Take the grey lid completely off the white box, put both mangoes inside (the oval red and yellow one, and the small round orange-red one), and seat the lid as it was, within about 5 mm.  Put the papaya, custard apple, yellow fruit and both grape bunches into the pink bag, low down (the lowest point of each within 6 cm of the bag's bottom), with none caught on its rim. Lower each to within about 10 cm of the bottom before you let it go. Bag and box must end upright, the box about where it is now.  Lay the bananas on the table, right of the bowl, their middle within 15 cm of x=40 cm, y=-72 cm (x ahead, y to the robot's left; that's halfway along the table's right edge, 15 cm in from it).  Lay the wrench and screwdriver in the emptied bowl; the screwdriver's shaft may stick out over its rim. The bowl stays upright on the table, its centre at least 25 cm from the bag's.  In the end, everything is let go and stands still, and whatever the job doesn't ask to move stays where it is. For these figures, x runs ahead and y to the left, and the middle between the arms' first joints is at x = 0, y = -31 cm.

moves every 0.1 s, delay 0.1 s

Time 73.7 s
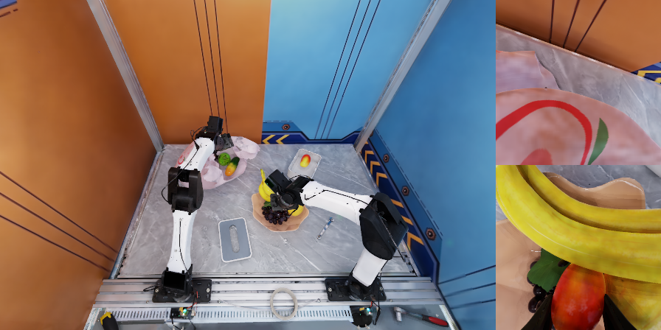C549 R534697365496593537599500511047 L468684441510577563593471521080

R502495498498500499495
R502482498498500499505
R503472497
R503465496
R504463497
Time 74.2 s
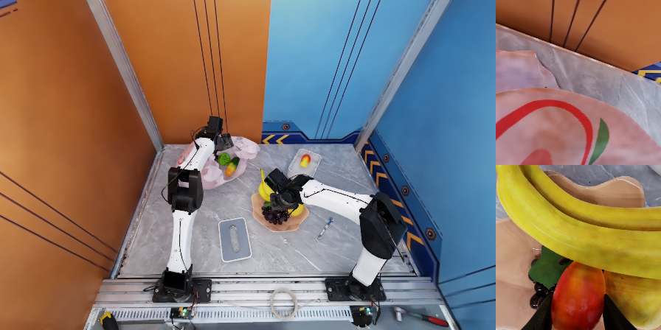C549 R534695364497594535599499511047 L468684441510577563593471521080

R504468499
R504468499
R504467500504501501500
R503465501504501502500
R502464502505501502500
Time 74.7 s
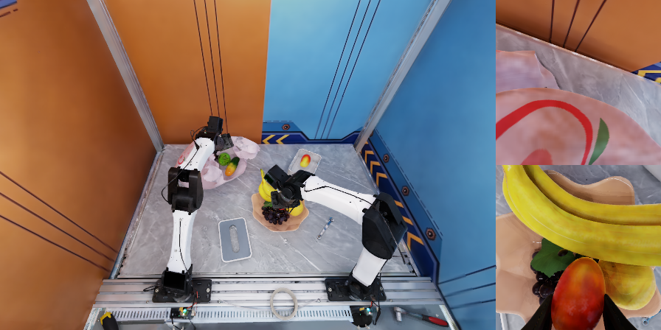C549 R535691363499595531599497511047 L468684441510577563593471521080

R502464502505501502500
R502464502506501503500
R503464501506500503500
R503465501506500503500
R502466502506500503500
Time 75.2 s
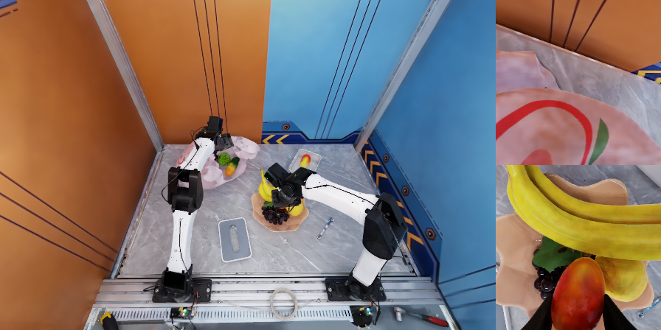C549 R535688362500595530599497511047 L468684441510577563593471521080

R501469503506500503500
R501471503506500503500
R501472503506500503500
R500471504506500503500
R500474504506500503500
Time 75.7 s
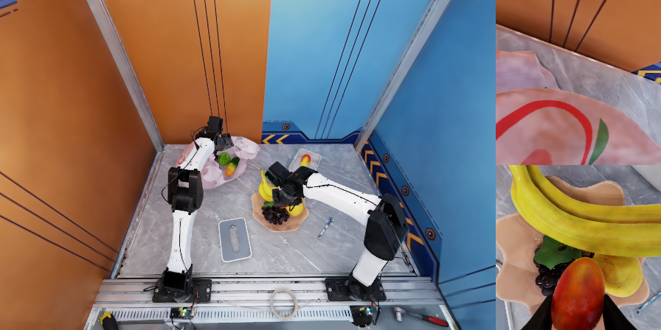C549 R535687362500595531599497511047 L468684441510577563593471521080

R501484503504500501500
R503496501
R503503501
R501503501
R500503501
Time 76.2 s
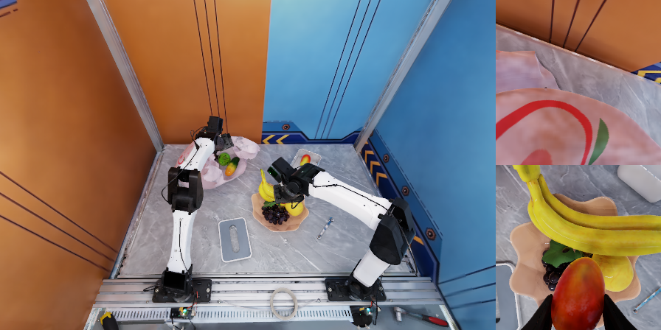C549 R535679362497593536599500510047 L468684441510577563593471521080

R500503501
R499503501
R499503501
R499503501
R499503501
R499503501
hold
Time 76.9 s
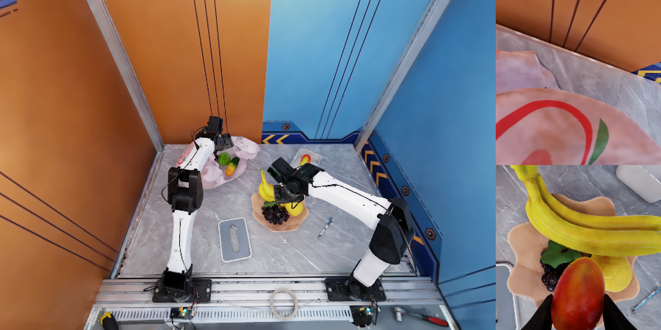C549 R536680363498593535599499510047 L468684441510577563593471521080

hold
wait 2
R506497513501504501500
R514494525502507500500
R520493536503510500500
R526494540503511500500
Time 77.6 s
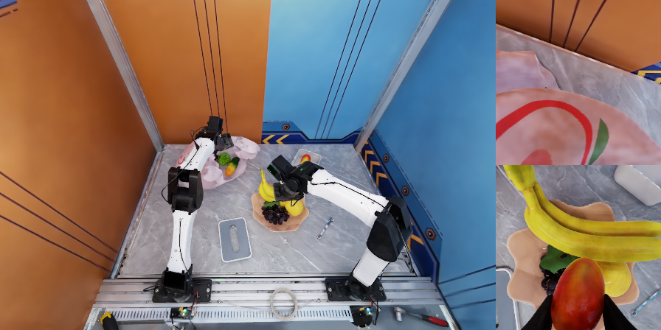C549 R537679367498593536600499507047 L468684441510577563593471521080

R528498539503511499500
R526501538503510499500
R525503539503510499500
R524504541504510499500
R524505541504510499500
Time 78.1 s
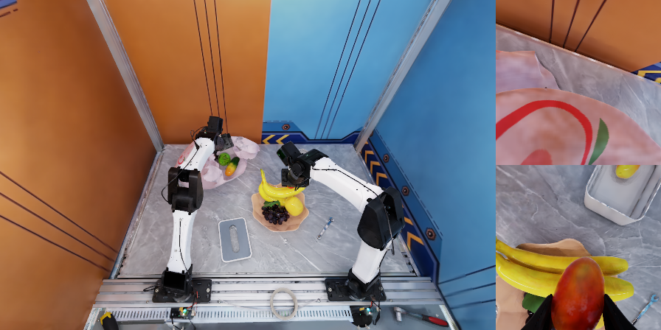C549 R547679382505592539600498493047 L468684441510577563593471521080

R524507541504510499500
R524508540504510500500
R525510540504511500500
R525510540504511500500
R525510541505511500500
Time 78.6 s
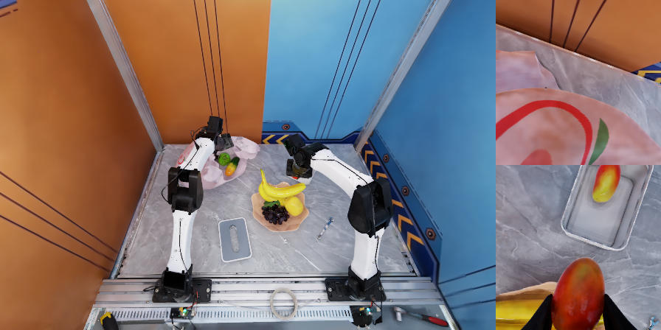C549 R556684397511591541598497480047 L468684441510577563593471521080

R525511540505511500500
R525511540505512500500
R524514538504511500500
R524517537504511500500
R520523528503509500500
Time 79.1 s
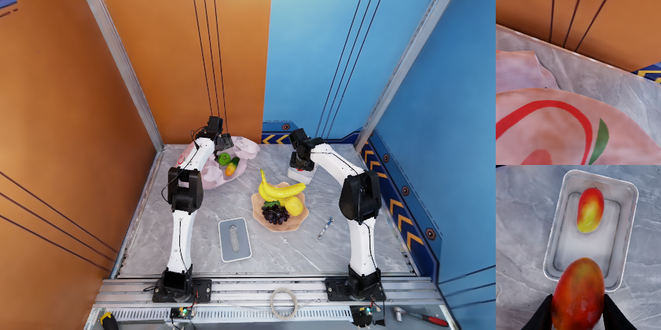C549 R563689411516589543595498469047 L468684441510577563593471521080

R516528521503508500500
R511528514502505500500
R508527510502504501500
R508527505501503500500
R508522502500503500500
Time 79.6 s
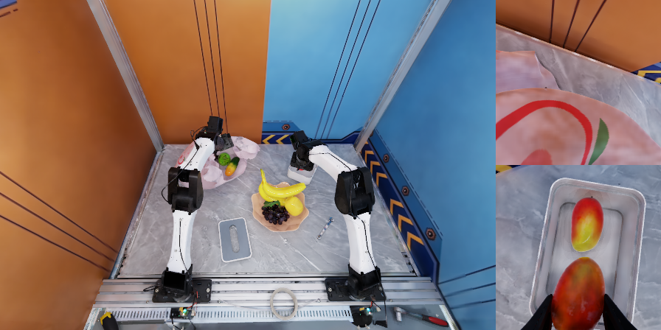C549 R567698419519588544593498463047 L468684441510577563593471521080

R508520502
R507518502
R508519501
R509520500
R509520499
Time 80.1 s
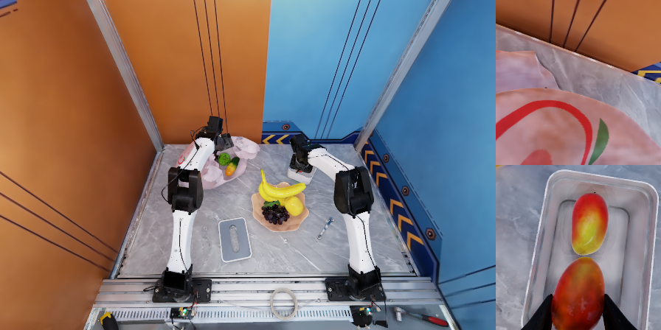C549 R567703420519587545593499463047 L468684441510577563593471521080

R509519499
R508519499
R508516499
R508514498
R508511498499502500514
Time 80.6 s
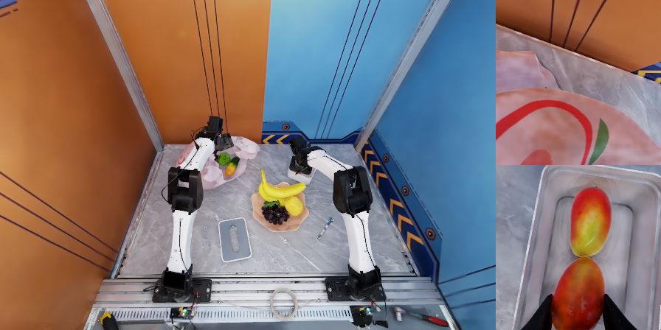C549 R568706421519587545593499463047 L468684441510577563593471521080

R508510497498502500511
R508510497498502500507
R508509497
R507509497
R504507497
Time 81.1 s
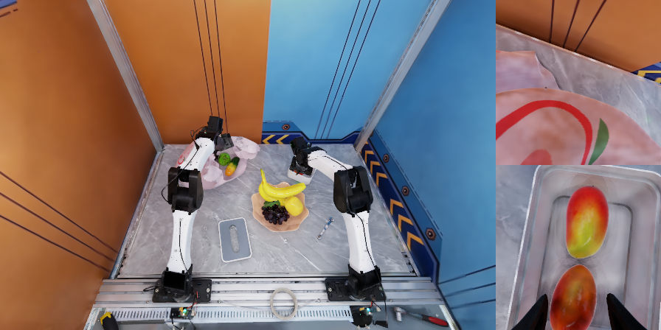C549 R569707421520587545592499462058 L468684441510577563593471521080

R501505498
R499502499
hold
hold
hold
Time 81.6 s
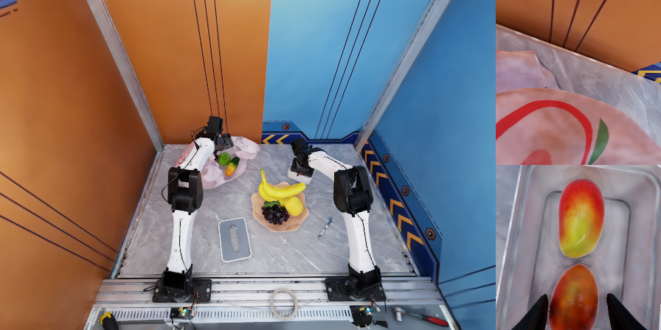C549 R570709420520588544592498461058 L468684441510577563593471521080

hold
R498485499
R497472497
R494459494500497499500
R492447493501495499500
R488446486500488498500
R484444481500481496500
R479449478500475496500
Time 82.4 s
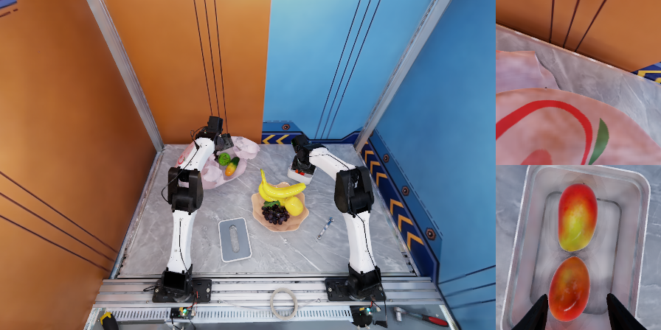C549 R570702418521589541593495464058 L468684441510577563593471521080

R478459476499472495500
R479471474496470495500
R480477474495470494500
R480477474496470494500
R480474474497470495500
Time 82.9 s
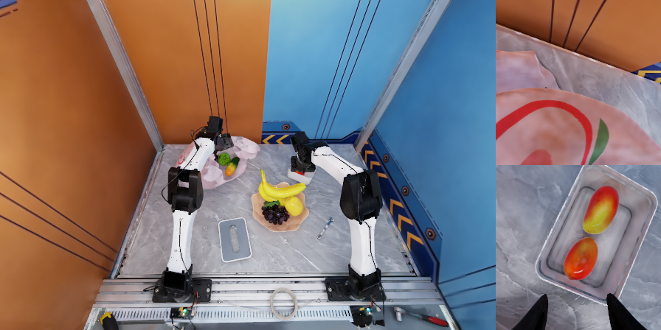C549 R564694411514590542599488494058 L468684441510577563593471521080

R479472474497469495500
R479471475498469496500
R480473474497469495500
R480475472497470495500
R480475472496470495500
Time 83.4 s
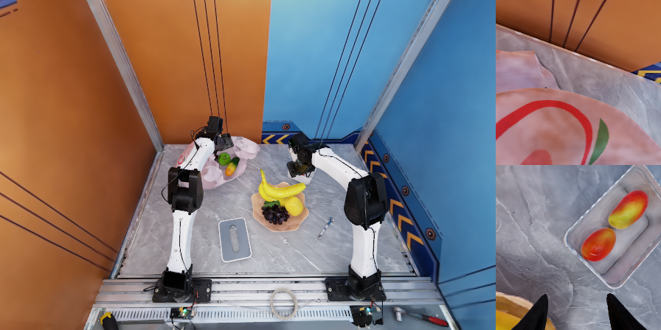C549 R558690403506592540594482527058 L468684441510577563593471521080

R480475471496470495500
R481475470496469495500
R481474471497469496500
R481473471497469496500
R481473470497470496500
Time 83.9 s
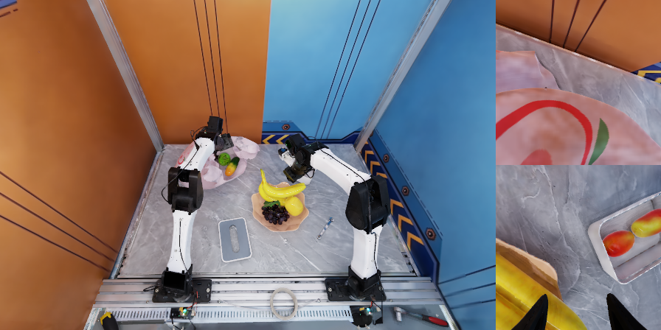C549 R553687396502594535581478555058 L468684441510577563593471521080

R481473470496470496500
R481472471497470496500
R481469472497469497500
R481468472498469497500
R482469472498471498500
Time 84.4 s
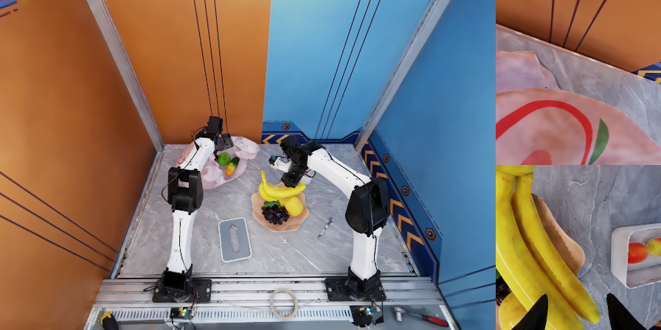C549 R546685387499596527553478582058 L468684441510577563593471521080

R484470474498474499500
R486472476498478499500
R490474482499484501500
R492476483499486501500
R492479484499487501500
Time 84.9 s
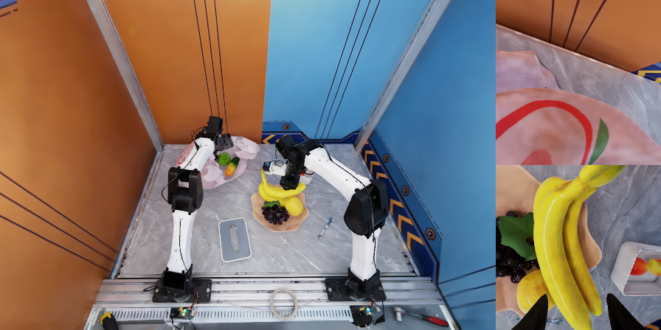C549 R542681382497598522531480593058 L468684441510577563593471521080

R491478483499487501500
R489478483499486501500
R490479483499486501500
R491481485499488501500
R494483487499491502500
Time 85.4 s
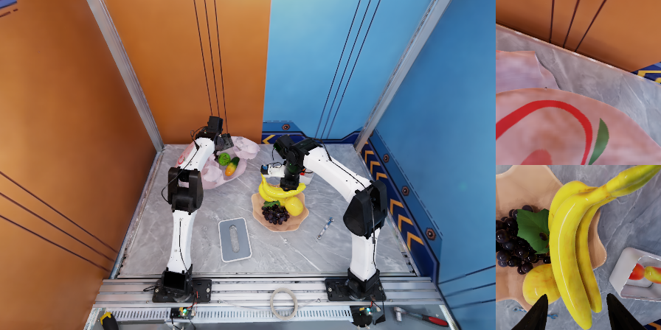C549 R540679379497598520520481596058 L468684441510577563593471521080

R495484489499494503500
R495485490499495503500
R495485491500496503500
R495485492500496503500
R496487492500497503500
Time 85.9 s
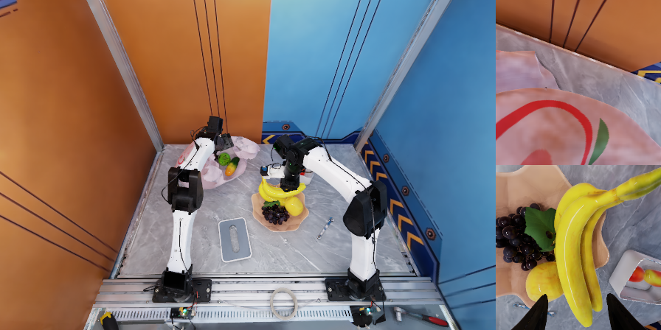C549 R540678378497598519515482597058 L468684441510577563593471521080

R497488494501498502500
R499490496
R499494499
hold
R500502501
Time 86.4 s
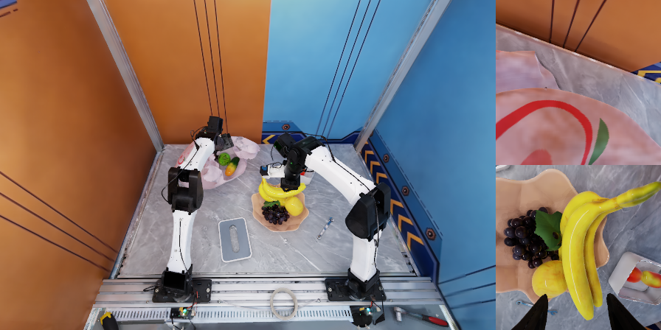C549 R538674376494598519513482598058 L468684441510577563593471521080

R500502501
R500502501
R500502501
R500502501
R500502501
R500502501
R500502501
R500502501
R499516500503498499500
R499531499506496498500
R499542499508494497500
R497540504511494499500
R494530514512495501500
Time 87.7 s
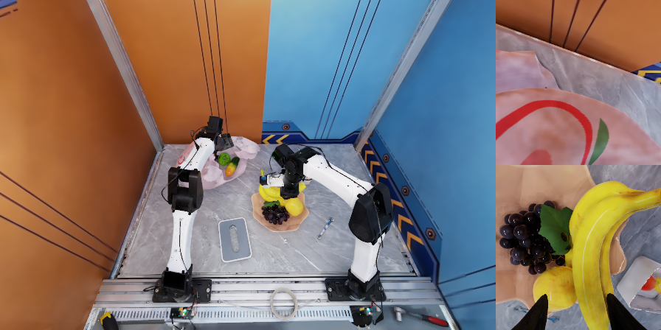C549 R539686372497598518508482598058 L468684441510577563593471521080

R494524518511497502500
R494520520509498502500
R495524518506499501500
R498521512504499500500
R501518508
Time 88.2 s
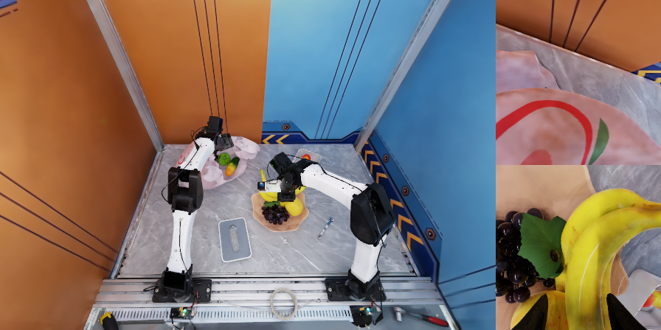C549 R537694376493596527505473596058 L468684441510577563593471521080

R503515504500500498495
R503513503499500498495
R504513501499500497490
R504513500498500497490
R504511499498500497490
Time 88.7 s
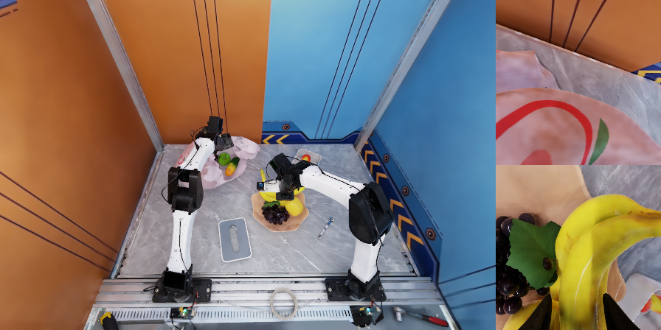C549 R536696378492595530505471596048 L468684441510577563593471521080

R504508499499501498490
R503504499499501499490
R502502498499500500490
R502501498499500500490
R502501498499500500490
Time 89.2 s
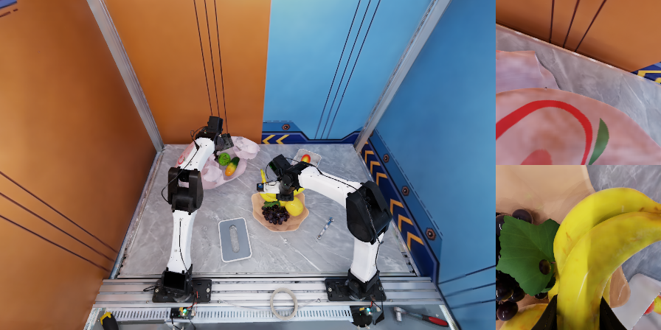C549 R536698378494595530504471595035 L468684441510577563593471521080

R502501498499500500490
R502501498499500500490
R502501498499500500495
R502501498499500500495
R502487499499501500495
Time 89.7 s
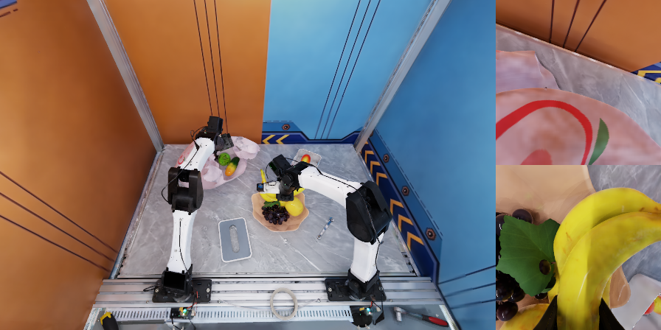C549 R536698378494595530504471595033 L468684441510577563593471521080

R502473500499501500505
R501459500
R499447502
R496441502502500502500
R496441499502500502500
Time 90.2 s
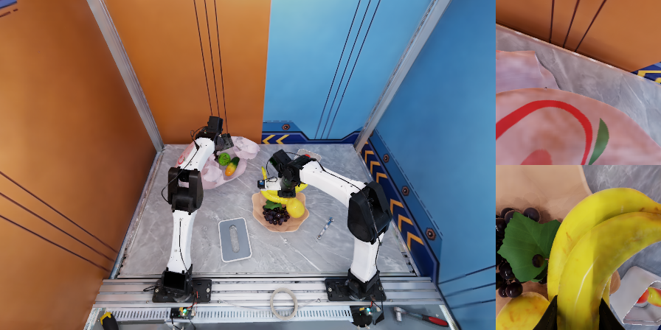C549 R537690377496596527504473596033 L468684441510577563593471521080

R497442496
R497444493
R497459494
R497476495
R498489496
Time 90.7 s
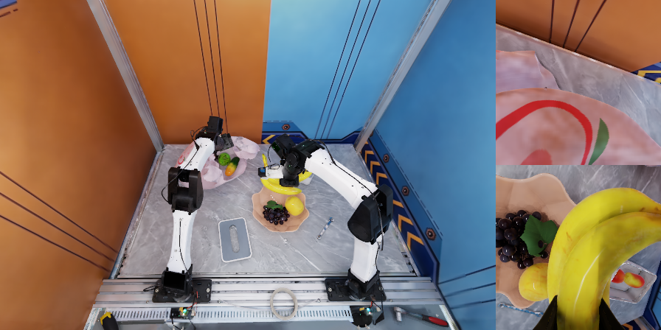C549 R537673377496596528504472596033 L468684441510577563593471521080

R496491499
R494490502503500502500
R493490503503500503500
R493490504504500503500
R494491503503500502500
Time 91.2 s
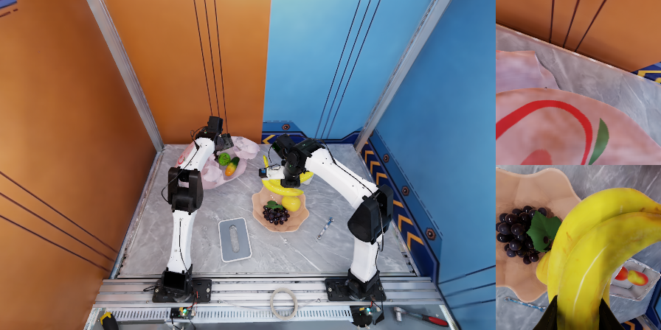C549 R538672376497596526504474596033 L468684441510577563593471521080

R496494502
R498496502
hold
hold
hold
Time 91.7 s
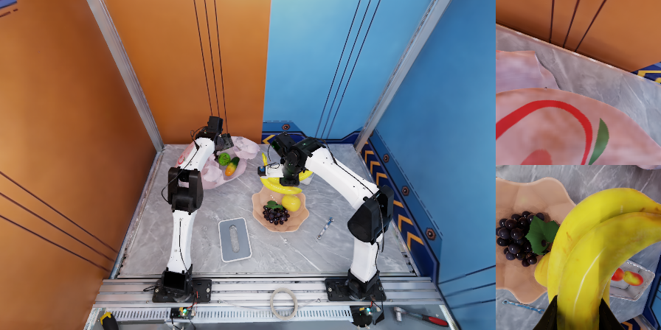C549 R536670377495596528504472596033 L468684441510577563593471521080

R514500505498507504500 L510500490500506502500
R528500509496513508500 L521500479499512504500
R539500511494519512500 L530497470499517505500
R547498511493522514500 L537482469502520505500
R544493508494521515500 L537470472506521504500
R539490506495520516500 L534469473507521504500
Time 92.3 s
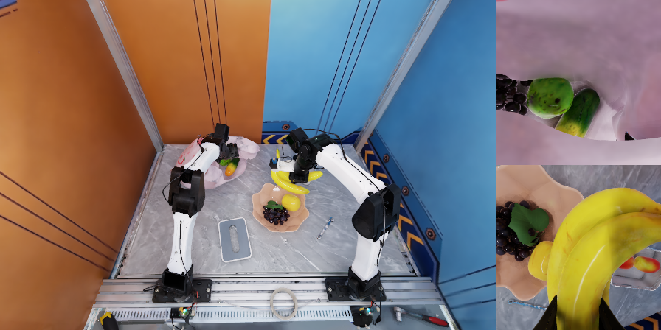C549 R549672381492597523526479594033 L477691431514582555597477509080

R537492505494520517500 L532474473505521504505
R537495505493520517500 L532481472504521505505
R537499505493521517500 L532485470502520505500
R536501503492521517500 L531487467502520506500
R533505503492521517500 L533485466501521505500
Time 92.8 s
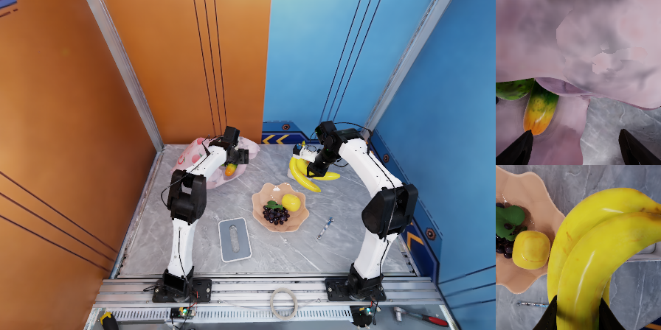C549 R567671387482596521555492583033 L490688420523582552597482484084

R532508503492520518500 L532484465501521505500
R530513504491520518500 L531485465501521505500
R529517505491521518500 L529487463500521506500
R528522507491521518500 L529489462499521506500
R527526507490521518500 L529489462499520506500
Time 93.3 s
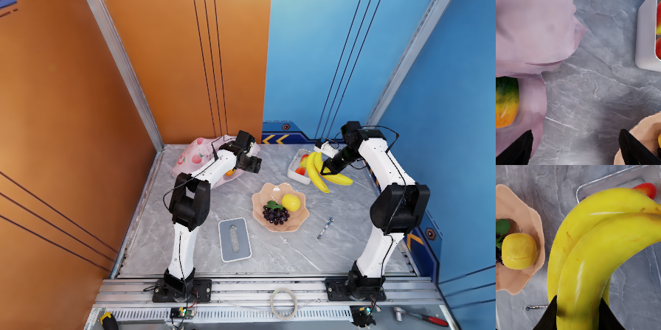C549 R582673390471593522577509564033 L504686408530584544591489460084

R527526508491521518500 L529489462499520506505
R527524509491521518500 L528489462499520505505
R527523509492522519500 L528488462499520505500
R527523509492522519500 L528486463499520505500
R527523509492522519500 L528484464500520505500
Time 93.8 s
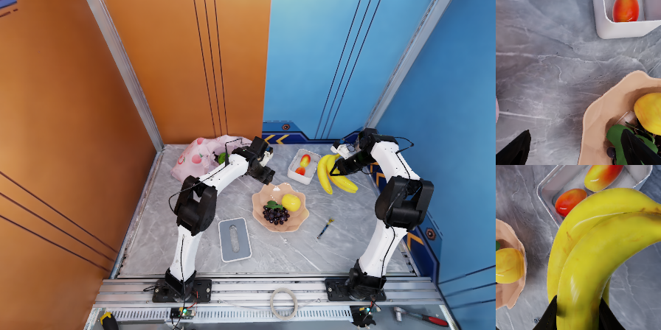C549 R596681393461589523588529537033 L517688394533588534579494439089

R527523509492522519500 L530481466500521504500
R527523509492522519500 L530483466500521504500
R528521510493522519500 L529487466499520505500
R528521510493522518500 L528494465498520506505
R528521512494522518500 L528500465496520507505
